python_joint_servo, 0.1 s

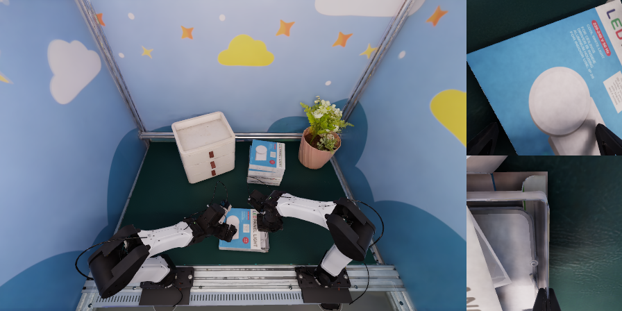R joints 48 97 58 -54 0 51, 178 -105 36, -3 -4 -100, -5 -100 4, 3. L joints -47 74 25 -4 5 -22, 191 79 37, 35 -49 -80, -51 -82 27, 93. Camera -127 59 897, 65 -1 -76, 0 -100 1
right.servo_j([0.842, 1.689, 1.021, -0.946, -0.004, 0.891])
right.gripper.move(0.003)
left.servo_j([-0.823, 1.292, 0.438, -0.073, 0.084, -0.388])
left.gripper.move(0.093)

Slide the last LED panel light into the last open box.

right.servo_j([0.854, 1.702, 1.032, -0.906, -0.002, 0.903])
right.gripper.move(0.015)
left.servo_j([-0.826, 1.315, 0.423, -0.142, 0.060, -0.376])
